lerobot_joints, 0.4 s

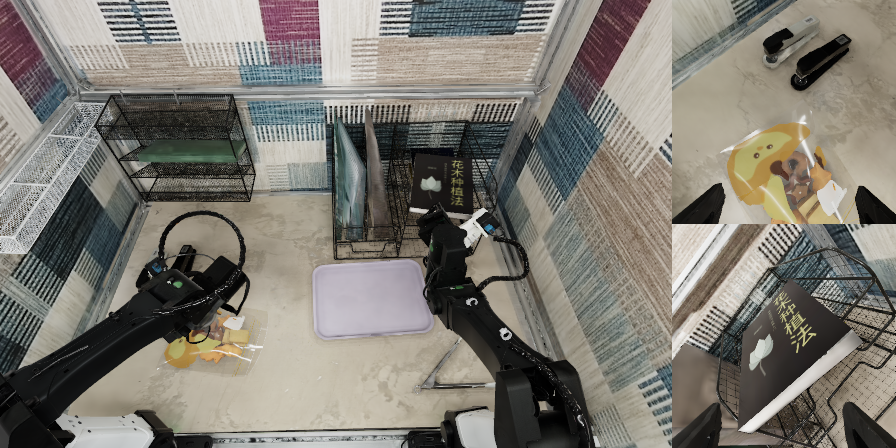R joints 9 74 42 21 24 51, 418 -316 252, 94 -29 -19, -33 -62 -71, 78. L joints -36 75 62 -70 -42 -81, 251 261 190, 47 49 -74, 73 -69 1, 84. Camera -123 -68 909, 63 0 -77, -2 -100 -2
{"right_j1.pos": 8.7, "right_j2.pos": 74.2, "right_j3.pos": 41.8, "right_j4.pos": 21.3, "right_j5.pos": 24.4, "right_j6.pos": 51.2, "right_grip.pos": 85, "left_j1.pos": -36.3, "left_j2.pos": 74.7, "left_j3.pos": 62.0, "left_j4.pos": -70.1, "left_j5.pos": -42.4, "left_j6.pos": -80.6, "left_grip.pos": 91}

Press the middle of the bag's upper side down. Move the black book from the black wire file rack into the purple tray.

{"right_j1.pos": 15.9, "right_j2.pos": 83.4, "right_j3.pos": 39.2, "right_j4.pos": 40.3, "right_j5.pos": 45.2, "right_j6.pos": 67.6, "right_grip.pos": 79, "left_j1.pos": -36.1, "left_j2.pos": 74.0, "left_j3.pos": 61.8, "left_j4.pos": -71.0, "left_j5.pos": -44.2, "left_j6.pos": -80.1, "left_grip.pos": 92}
